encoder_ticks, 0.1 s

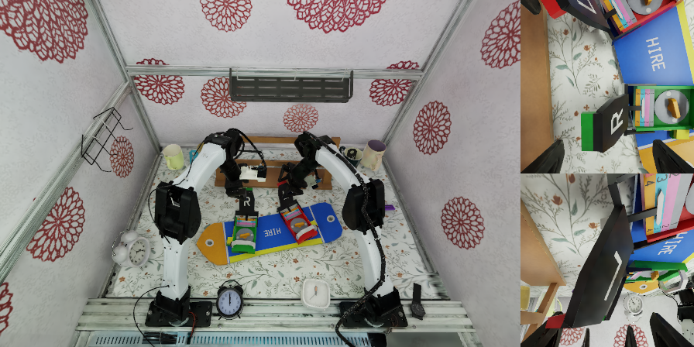R joints 21 136 129 -79 -36 106, 412 -37 132, -13 57 -81, -99 -14 6, 79. L joints -18 122 114 -77 20 73, 387 112 153, -3 -36 -93, -100 6 1, 80. Camera -140 60 876, 64 -1 -77, 0 -100 1
2286,3599,3518,1150,1639,3256,79,1842,3435,3346,1169,2277,2878,80

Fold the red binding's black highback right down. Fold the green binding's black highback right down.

2282,3562,3430,1242,1627,3239,80,1848,3426,3257,1261,2304,2876,80
